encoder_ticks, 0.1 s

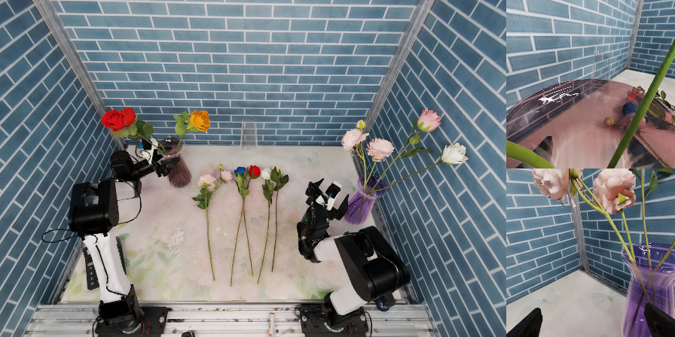R joints 19 89 21 75 57 1, 355 -337 199, 78 -62 6, -62 -78 -11, 92. L joints 11 127 74 53 64 -1, 545 258 168, 60 -80 -1, -80 -60 2, 69. Camera -133 -45 900, 64 -2 -77, -1 -100 2
2269,3066,2289,2903,2701,2054,92,2177,3498,2894,2646,2777,2039,69

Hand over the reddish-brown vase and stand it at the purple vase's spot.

2248,3104,2278,2876,2762,2044,92,2177,3498,2894,2646,2777,2039,28
